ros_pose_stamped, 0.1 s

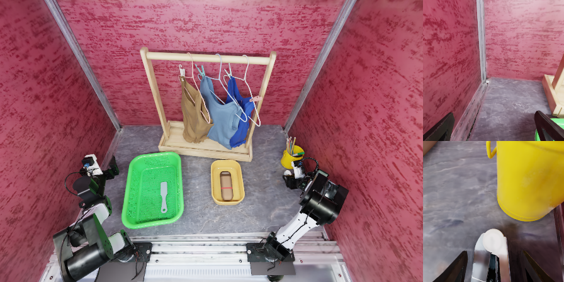R 361 -494 25, 75 13 -65, 17 -99 0, 63. L 332 451 207, 98 21 -2, 21 -98 1, 92. Camera -120 -26 899, 64 -3 -77, 0 -100 3
right_pose: {position: {x: 0.3613, y: -0.4936, z: 0.0248}, orientation: {x: -0.906, y: -0.078, z: -0.415, w: 0.038}}
right_gripper: {position: 0.0629}
left_pose: {position: {x: 0.3322, y: 0.4508, z: 0.2073}, orientation: {x: -0.710, y: -0.078, z: -0.697, w: 0.072}}
left_gripper: {position: 0.0921}

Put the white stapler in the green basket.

right_pose: {position: {x: 0.3653, y: -0.4928, z: 0.0162}, orientation: {x: -0.908, y: -0.067, z: -0.413, w: 0.037}}
right_gripper: {position: 0.0642}
left_pose: {position: {x: 0.3322, y: 0.4508, z: 0.2072}, orientation: {x: -0.710, y: -0.078, z: -0.696, w: 0.072}}
left_gripper: {position: 0.0924}
